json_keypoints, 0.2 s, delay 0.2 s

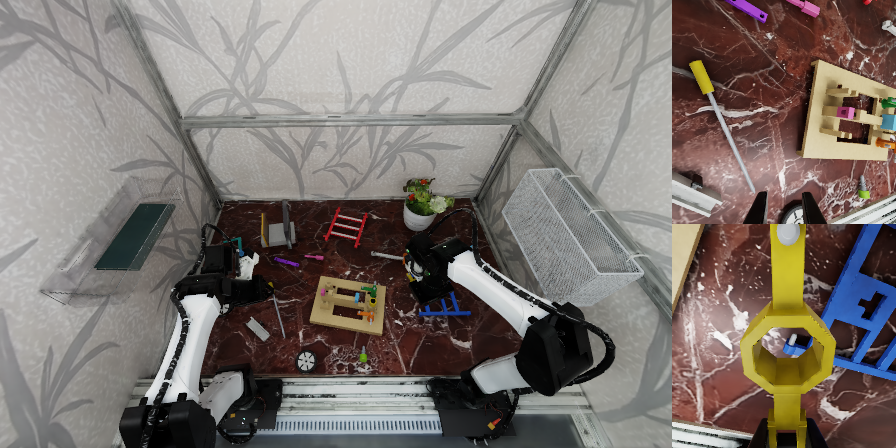R 222 -206 124, 2 -6 -100, 36 -93 6, 18. L 229 250 168, 37 -43 -83, 0 -89 46, 19. Camera -119 46 888, 64 1 -77, 0 -100 -1
{"right": {"points": [220.4, -199.2, 243.6, 215.4, -188.2, 122.7, 229.2, -223.8, 124.9]}, "left": {"points": [184.4, 301.5, 267.4, 228.7, 233.0, 177.2, 228.7, 267.6, 159.4]}}

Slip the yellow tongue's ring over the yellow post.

{"right": {"points": [230.4, -139.0, 246.9, 221.4, -134.7, 126.7, 242.3, -145.9, 127.1]}, "left": {"points": [184.3, 301.7, 267.3, 228.6, 232.8, 177.5, 228.6, 268.0, 159.2]}}
